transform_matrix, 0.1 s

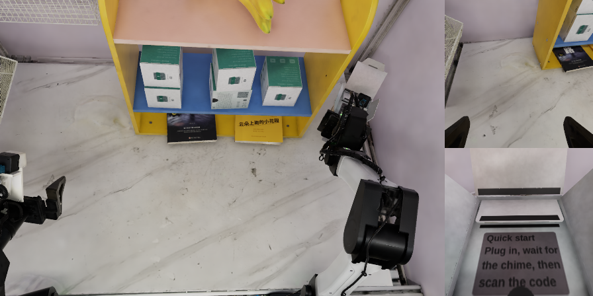R 481 -451 98, 73 -41 -55, -48 -88 1, 80. L 257 304 243, 87 -14 -48, -16 -99 0, 94. Camera -4 -15 950, 42 -8 -90, -3 -100 8
right matrix: 0.484 -0.482 0.730 0.481 -0.254 -0.876 -0.410 -0.451 0.837 0.013 -0.547 0.098; gripper: 0.080
left matrix: 0.472 -0.164 0.866 0.257 -0.081 -0.986 -0.143 0.304 0.878 -0.003 -0.479 0.243; gripper: 0.094

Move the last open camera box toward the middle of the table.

right matrix: 0.488 -0.476 0.731 0.481 -0.256 -0.879 -0.402 -0.450 0.834 0.009 -0.551 0.096; gripper: 0.068
left matrix: 0.470 -0.165 0.867 0.257 -0.082 -0.986 -0.143 0.304 0.879 -0.004 -0.477 0.244
